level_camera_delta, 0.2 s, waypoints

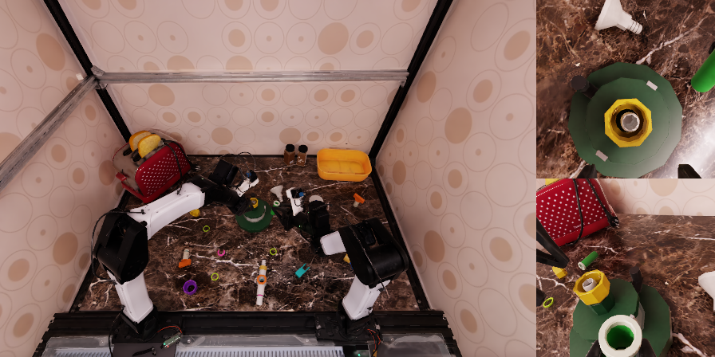R 41 768 500, -74 23 63, 67 34 66, 19. L -77 746 506, 45 83 34, 65 -5 -75, 50. Camera 878, 1 77 64, 100 -1 0

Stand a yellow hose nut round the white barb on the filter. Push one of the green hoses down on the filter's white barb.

R485478490507503483488 L491473493515513482501
